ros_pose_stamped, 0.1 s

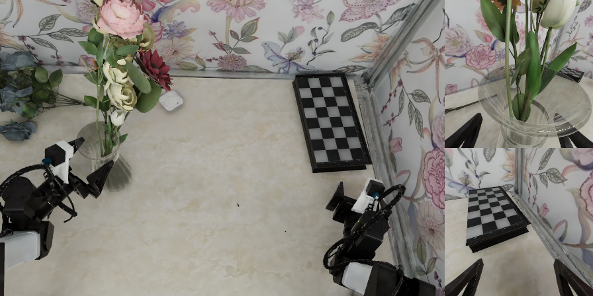R 340 -437 82, 88 -35 -32, -36 -93 2, 95. L 398 214 165, 79 -62 -3, -61 -79 6, 94. Camera 1 -12 989, 45 -8 -89, -2 -100 8
right_pose: {position: {x: 0.3399, y: -0.4372, z: 0.0817}, orientation: {x: 0.800, y: -0.144, z: 0.571, w: 0.113}}
right_gripper: {position: 0.0946}
left_pose: {position: {x: 0.3977, y: 0.2139, z: 0.1646}, orientation: {x: 0.685, y: -0.213, z: 0.652, w: 0.247}}
left_gripper: {position: 0.0941}

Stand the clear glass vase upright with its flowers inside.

right_pose: {position: {x: 0.3400, y: -0.4372, z: 0.0816}, orientation: {x: 0.800, y: -0.144, z: 0.571, w: 0.113}}
left_pose: {position: {x: 0.3576, y: 0.2378, z: 0.1910}, orientation: {x: 0.651, y: -0.244, z: 0.671, w: 0.256}}
left_gripper: {position: 0.0946}
